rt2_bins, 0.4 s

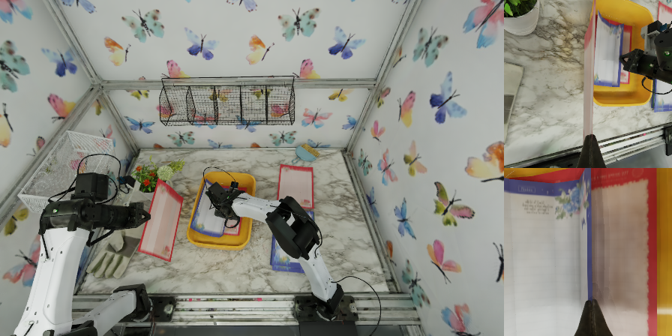R 350 41 39, 41 14 -90, -14 -97 -21, 3. L 208 263 270, 42 -33 -85, -6 -94 34, 1. Camera -120 -65 901, 63 0 -77, -1 -100 -1

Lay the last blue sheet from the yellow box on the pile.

0 121 105 174 181 126 129 255 128 128 128 128 128 128 255
